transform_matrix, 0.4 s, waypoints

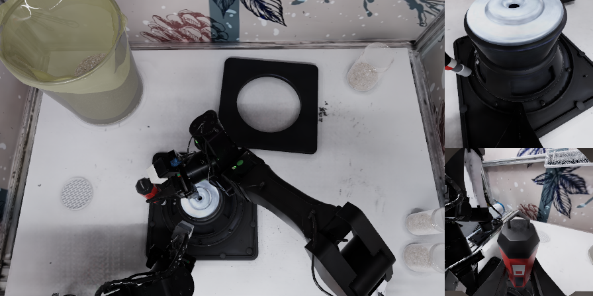R 269 164 177, -42 89 -17, 91 42 -1, 32. L 173 104 37, 65 -29 -70, -43 -90 -2, 0. Camera 147 2 848, 31 1 -95, 0 -100 -1
right matrix: -0.063 0.905 -0.420 0.269 0.154 0.425 0.892 0.164 0.986 -0.008 -0.166 0.177; gripper: 0.032
left matrix: 0.629 -0.427 0.649 0.173 -0.311 -0.904 -0.293 0.104 0.712 -0.017 -0.702 0.037; gripper: 0.000

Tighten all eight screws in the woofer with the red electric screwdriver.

right matrix: -0.007 0.912 -0.410 0.270 0.214 0.402 0.890 0.163 0.977 -0.082 -0.198 0.142; gripper: 0.000
left matrix: 0.670 -0.450 0.590 0.161 -0.390 -0.890 -0.236 0.121 0.632 -0.072 -0.772 0.015
